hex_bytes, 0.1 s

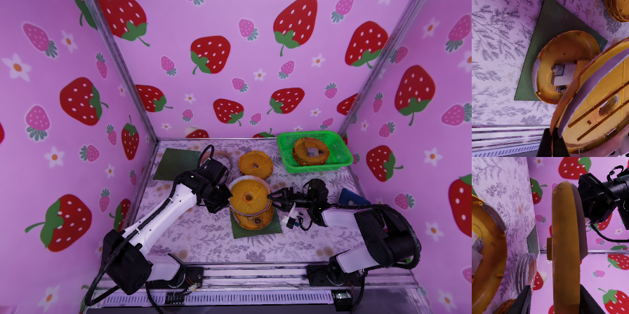R 141 715 371, -99 9 9, -8 -100 5, 41. L -33 700 343, 41 90 14, 77 -43 47, 2. Camera 874, 0 77 64, 100 0 0

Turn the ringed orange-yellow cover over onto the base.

8008008008008008008BF800800800800800800FFF
